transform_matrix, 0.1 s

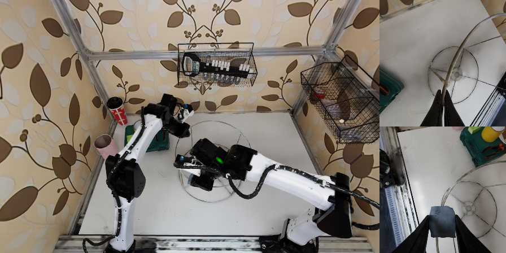R 210 22 225, 25 46 -85, 92 -37 6, 43. L 441 34 200, 17 -52 -84, -69 -67 28, 4. Camera -107 42 879, 66 -3 -75, -9 -100 -4
right matrix: 0.290 0.925 0.246 0.210 0.804 -0.375 0.462 0.022 0.520 0.064 -0.852 0.225; gripper: 0.043
left matrix: 0.703 -0.690 0.171 0.441 -0.530 -0.669 -0.521 0.034 0.474 0.276 -0.836 0.200; gripper: 0.004

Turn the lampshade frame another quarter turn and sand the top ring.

right matrix: 0.299 0.940 0.167 0.189 0.840 -0.342 0.422 0.005 0.453 0.014 -0.891 0.216; gripper: 0.000
left matrix: 0.704 -0.690 0.168 0.440 -0.538 -0.673 -0.508 0.035 0.463 0.267 -0.845 0.196; gripper: 0.000
